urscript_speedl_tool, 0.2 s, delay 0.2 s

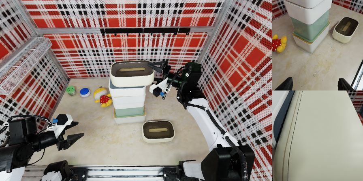R 62 384 431, -90 -1 43, 1 -100 -1, 88. L -269 531 210, 68 50 54, 62 1 -79, 62. Camera 795, 0 77 64, 100 1 0

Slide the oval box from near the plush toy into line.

speedl(in_tool([-0.065, 0.003, -0.106, 0.00, 0.00, 0.00]), a=5) # right
rq_move(20) # right
speedl(in_tool([0.000, 0.000, 0.000, 0.00, 0.00, 0.00]), a=5) # left
rq_move(87) # left
